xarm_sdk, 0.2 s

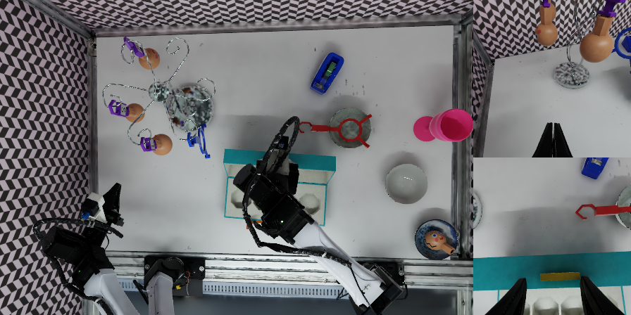R 344 -20 187, 47 -3 -88, -10 -99 -2, 53. L 276 408 191, 88 -32 -35, -34 -94 0, 0. Camera 377 -4 1071, -2 10 -99, -1 -100 -10
right.set_servo_cartesian([343.6, -20.0, 187.4, -178.9, -28.4, -6.5])
right.set_gripper_position(487)
left.set_servo_cartesian([275.6, 407.6, 190.9, 179.9, -69.6, -19.8])
left.set_gripper_position(0)

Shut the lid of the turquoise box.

right.set_servo_cartesian([334.1, -23.9, 170.7, -180.5, -24.9, -4.6])
right.set_gripper_position(489)
left.set_servo_cartesian([275.6, 407.6, 190.9, 180.3, -69.7, -20.2])
